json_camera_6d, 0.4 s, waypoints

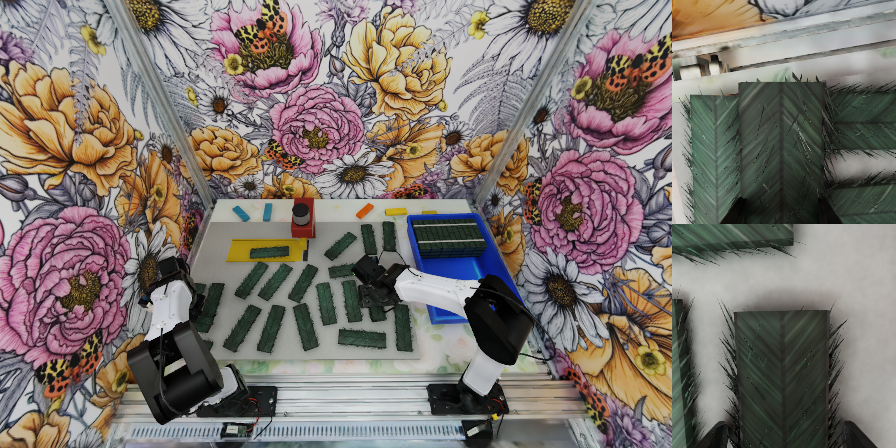R 123 236 909, -2 37 93, 99 -9 6, 62. L -430 280 818, -33 60 73, 14 -73 67, 38. Camera 885, 0 -65 -76
{"right": {"position": [0.123, 0.236, 0.909], "rotation": [-0.102, -0.926, 0.363, 0.995, -0.087, 0.056], "gripper": 0.062}, "left": {"position": [-0.430, 0.280, 0.818], "rotation": [-0.933, -0.325, -0.151, 0.144, -0.727, 0.671], "gripper": 0.038}}

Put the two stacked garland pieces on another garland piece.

{"right": {"position": [0.122, 0.242, 0.912], "rotation": [-0.107, -0.930, 0.353, 0.994, -0.088, 0.068], "gripper": 0.062}, "left": {"position": [-0.429, 0.274, 0.815], "rotation": [-0.928, -0.340, -0.154, 0.165, -0.744, 0.647], "gripper": 0.027}}
